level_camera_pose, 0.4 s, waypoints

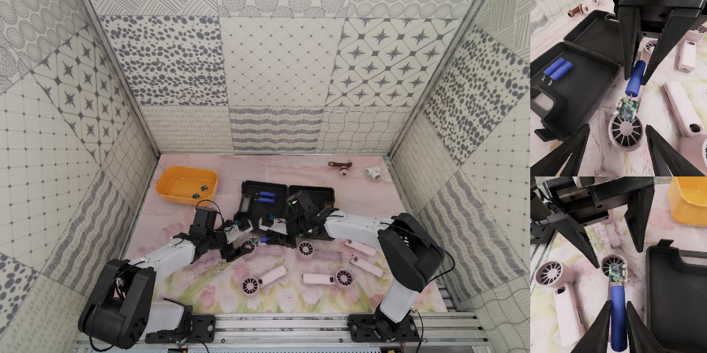R 24 800 377, -75 66 -3, 0 3 100, 19. L -67 807 374, 72 63 30, 36 4 -93, 77. Camera 886, 1 77 64, 100 -1 0
R506700344425566497500503600019 L483702343572563530536504407077

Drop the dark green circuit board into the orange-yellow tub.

R496693349414551495495501600005 L475693344576563517523498403078
